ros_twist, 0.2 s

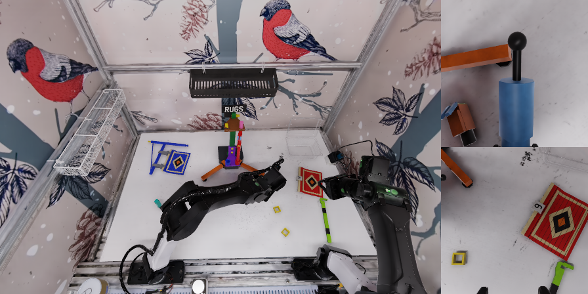R 237 -316 238, 62 18 -76, 26 -97 -2, 31. L 309 -114 106, 60 -23 -76, -60 -77 -23, 16. Camera -126 65 876, 65 -1 -76, -2 -100 -1

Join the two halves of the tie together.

right_twist: {linear: {x: 0.004, y: 0.002, z: 0.005}, angular: {x: 0.02, y: 0.01, z: 0.01}}
right_gripper: {position: 0.031}
left_twist: {linear: {x: -0.037, y: -0.026, z: -0.037}, angular: {x: -0.10, y: 0.53, z: 0.29}}
left_gripper: {position: 0.000}
